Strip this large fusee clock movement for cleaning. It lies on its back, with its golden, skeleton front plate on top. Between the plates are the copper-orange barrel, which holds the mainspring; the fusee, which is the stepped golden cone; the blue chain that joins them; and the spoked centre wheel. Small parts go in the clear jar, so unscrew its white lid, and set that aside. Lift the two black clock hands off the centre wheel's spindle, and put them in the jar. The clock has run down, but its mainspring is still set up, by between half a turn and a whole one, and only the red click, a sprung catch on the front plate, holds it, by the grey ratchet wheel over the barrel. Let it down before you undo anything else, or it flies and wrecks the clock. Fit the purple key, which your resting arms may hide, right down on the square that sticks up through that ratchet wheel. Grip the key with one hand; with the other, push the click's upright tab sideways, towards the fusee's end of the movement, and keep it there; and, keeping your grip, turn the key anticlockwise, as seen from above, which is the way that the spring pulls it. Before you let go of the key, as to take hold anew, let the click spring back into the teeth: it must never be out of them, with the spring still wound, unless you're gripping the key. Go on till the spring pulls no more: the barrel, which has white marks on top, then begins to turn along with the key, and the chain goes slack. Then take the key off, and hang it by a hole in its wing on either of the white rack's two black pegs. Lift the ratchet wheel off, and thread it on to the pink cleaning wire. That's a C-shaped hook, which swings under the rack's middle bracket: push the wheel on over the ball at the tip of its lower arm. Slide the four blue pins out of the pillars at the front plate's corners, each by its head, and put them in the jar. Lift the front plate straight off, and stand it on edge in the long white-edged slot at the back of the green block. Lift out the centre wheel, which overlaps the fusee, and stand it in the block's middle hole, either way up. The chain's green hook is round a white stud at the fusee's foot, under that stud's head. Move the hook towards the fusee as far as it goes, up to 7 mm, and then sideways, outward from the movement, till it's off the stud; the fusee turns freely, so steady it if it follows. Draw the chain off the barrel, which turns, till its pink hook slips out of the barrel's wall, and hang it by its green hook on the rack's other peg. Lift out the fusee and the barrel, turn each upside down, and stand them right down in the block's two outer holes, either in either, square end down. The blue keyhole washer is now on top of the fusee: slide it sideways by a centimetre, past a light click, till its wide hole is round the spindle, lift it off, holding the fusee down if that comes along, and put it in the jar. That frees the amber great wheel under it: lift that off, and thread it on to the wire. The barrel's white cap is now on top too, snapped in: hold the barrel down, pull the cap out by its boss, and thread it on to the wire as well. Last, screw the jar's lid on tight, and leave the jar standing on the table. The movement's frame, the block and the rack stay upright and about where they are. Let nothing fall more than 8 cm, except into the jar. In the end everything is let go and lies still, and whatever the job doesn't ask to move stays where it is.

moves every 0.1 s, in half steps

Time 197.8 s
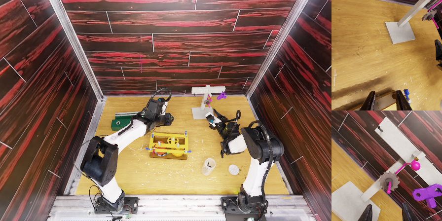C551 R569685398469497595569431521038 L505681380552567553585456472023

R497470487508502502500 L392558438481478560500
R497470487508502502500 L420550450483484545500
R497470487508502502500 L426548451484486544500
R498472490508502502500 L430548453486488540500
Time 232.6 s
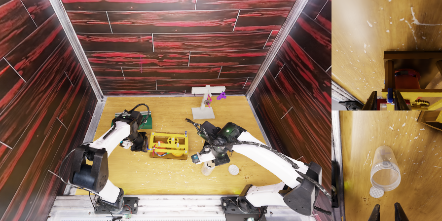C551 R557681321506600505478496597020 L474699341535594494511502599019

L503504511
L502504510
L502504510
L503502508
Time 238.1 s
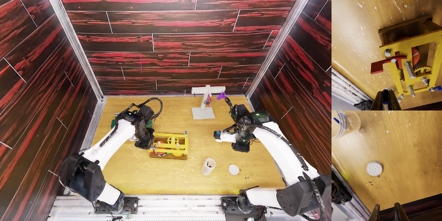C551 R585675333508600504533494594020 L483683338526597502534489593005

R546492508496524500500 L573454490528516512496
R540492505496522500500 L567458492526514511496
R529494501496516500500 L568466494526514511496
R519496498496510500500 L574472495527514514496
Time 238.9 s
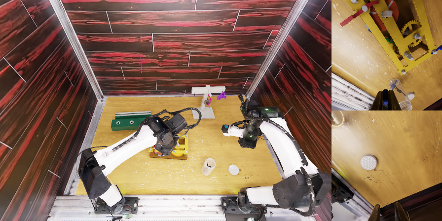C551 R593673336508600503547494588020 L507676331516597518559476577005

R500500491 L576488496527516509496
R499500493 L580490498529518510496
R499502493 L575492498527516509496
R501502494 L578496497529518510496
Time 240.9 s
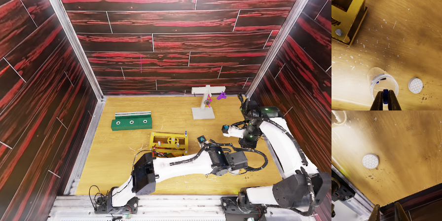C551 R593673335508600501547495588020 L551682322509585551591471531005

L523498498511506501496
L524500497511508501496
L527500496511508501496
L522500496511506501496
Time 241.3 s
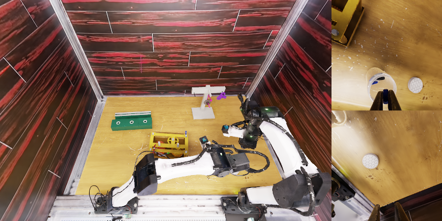C551 R593673335508600501547495588020 L553682322510585553592472528005

L519498498509504500496
L516496499507502499496
L513496500507502499496
L513498500507502499496
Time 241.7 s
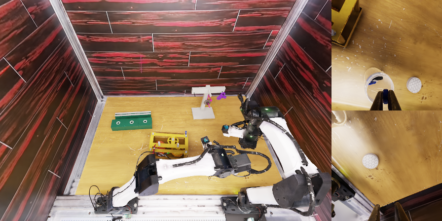C551 R593673335508600501547495588020 L554682322510584554592472527005

L510500498505502498496
L509498500
L506498501
L505498503
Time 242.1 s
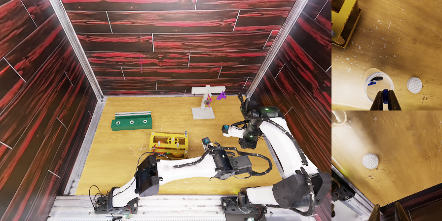C551 R593673335508600501547495588020 L554682322510583555592472526005

L504500502
hold
hold
hold
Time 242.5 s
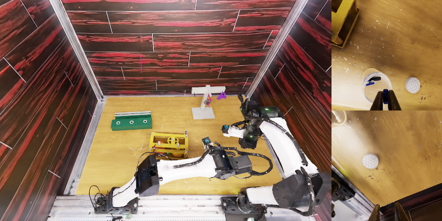C551 R593673335508600501547495588020 L555682322511582556592471526005

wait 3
L496504500
L496508500
L495516502
L495520502
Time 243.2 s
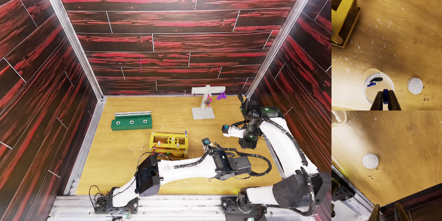C551 R593673335508600501547495588020 L554685322509583555593473526005

L495520504
L495516504
L500502504501500494496
L503490504502500492496
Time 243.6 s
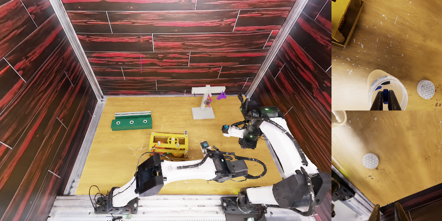C551 R593673335508600501547495588020 L553692322507583555594475525005

L505476503501500489496
L501476503502498492496
L497474501501498494515
L496474503501498494515
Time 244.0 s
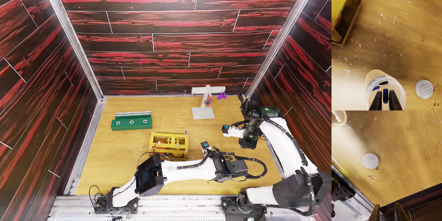C551 R593673335508600501547495588020 L554692322508583555593474525013

L496474503501498494512
L496474503501498494500
L497474501501498494500
L497478501
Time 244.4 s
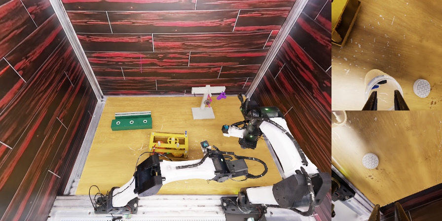C551 R593673335508600501547495588020 L554690322510583555593473525019

L497486501
L499496502
R491504504501504503500 L500496500
R482506509501508503500 L500490500
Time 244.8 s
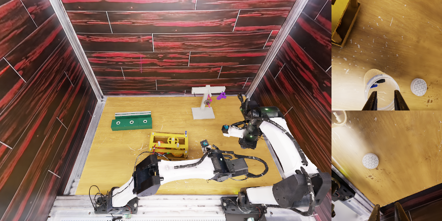C551 R593673335508600501548496588020 L554688322510583555592471525019

R458512521503518504500 L495474504
R438516533506530505500 L489460508
R422518543510540507500 L469456520499502502500
R417518548512548508500 L448456532498502504500
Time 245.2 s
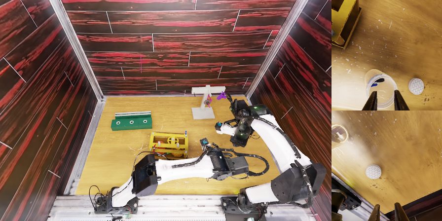C551 R584676339507600501556496582020 L552683323511582556592470526019

R431514543512546508500 L446462535495504504500
R434512541512544508500 L436478537494506508500
R437512540512544508500 L434494536493508510500
R433512540512544508500 L428504535490510511500
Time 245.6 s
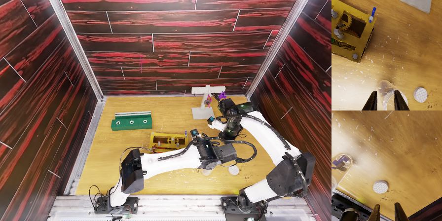C551 R574679344505600503571494570020 L540677330508583556593473527019

R448510532508534506500 L453504525492510507500
R448510532508534506500 L459498526492510503500
R445510533510536507500 L456498529492512503500
R435512539510538507500 L442500535490512506500
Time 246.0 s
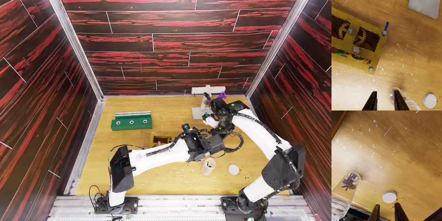C551 R566680349503600505581494559020 L530675335506584554594477526019

R449510530508532506500 L455500531492510503500
R448510532508532506500 L459496528492512503500
R444510534510534507500 L457500527492512503500
R433512538510538507500 L444500534491512504500
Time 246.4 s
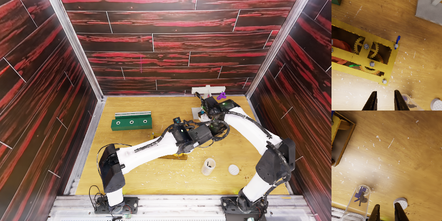C551 R558682353502600507589495546020 L520673341505585552594479525019

R446512531509530505500 L458502530492510503500
R448514532509532505500 L459498528492512503500
R447514533509534505500 L458500530492514503500
R436516537510538507500 L446500535489514503500
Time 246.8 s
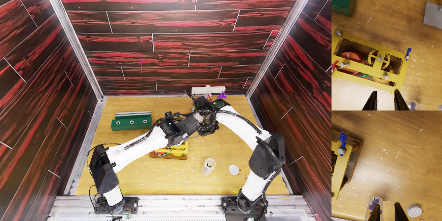C551 R549685357501600509594496533020 L510671347503586551595482525019

R449514530509530505500 L458500530492512503500
R451516531509532505500 L459498528492514503500
R446516535509534505500 L457502527491516504500
R440520539511536505500 L448502532489516503500
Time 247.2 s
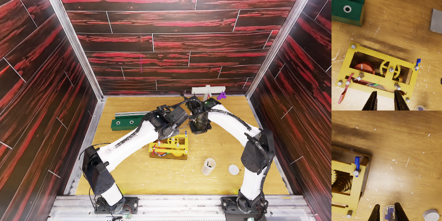C551 R541687361499599511598499519020 L500668353502587549596484524019

R450520533510530503500 L457504527492512503500
R459518528509528500500 L467504521492514503500
R466514527511526501500 L477506515490514502500
R468512528511524501500 L477506515490514502500
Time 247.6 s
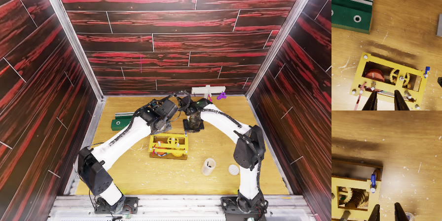C551 R534690364498599512600501507020 L492667358501588548596486523019

R473512522510520498500 L478504516493512501500
R477510522508516497500 L486500513494512499500
R481510519508514497500 L493498510495510497500
R487508516508510497500 L501498507495510497500
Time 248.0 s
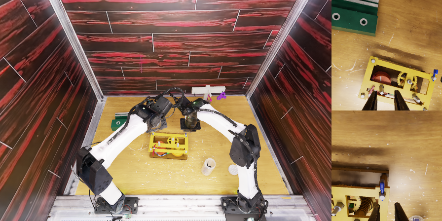C551 R531692366498599513600502500020 L487668360500589545597489522019

R489508512508510497500 L503496508497508496500
R488508514508508497500 L502494510498508495500
R486508515508508497500 L498494513498508495500
R485510517509508496500 L497494514498506495500
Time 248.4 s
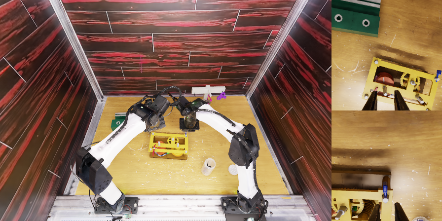C551 R530692367498599514600502497020 L485668361500590545597490521019

R487508516507508495500 L503494511498506495500
R491506513507506495500 L510494507498506495500
R495504511506504496500 L512494506499506493500
R499504506505502494500 L512494506499506493500
